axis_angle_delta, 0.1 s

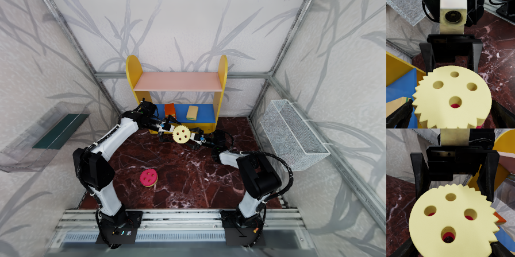R 367 -23 227, 29 96 4, 83 -27 48, 77. L 371 33 257, -2 -88 -47, -84 27 -47, 95. Camera -50 -59 799, 64 0 -77, 0 -100 0

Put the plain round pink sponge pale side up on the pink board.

right position: 0.0 0.0 0.0; rotation: -0.25 0.97 0.07 0.1; gripper: 6.4
left position: 0.1 -0.8 -0.7; rotation: 0.27 -0.39 0.88 0.7; gripper: 9.6
